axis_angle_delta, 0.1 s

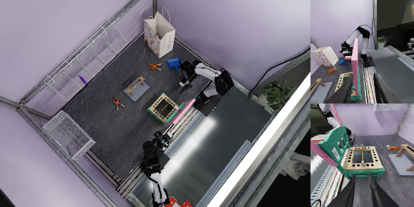R 168 -161 171, 1 95 -31, 100 -2 -3, 30. L 23 110 365, -7 -99 -11, -98 9 -17, 42. Camera -11 290 1498, 18 -20 -96, -74 -67 0

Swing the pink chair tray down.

right gripper: 3.0
left position: 1.9 -3.1 0.3; rotation: -0.14 -0.23 0.96 6.1; gripper: 4.2
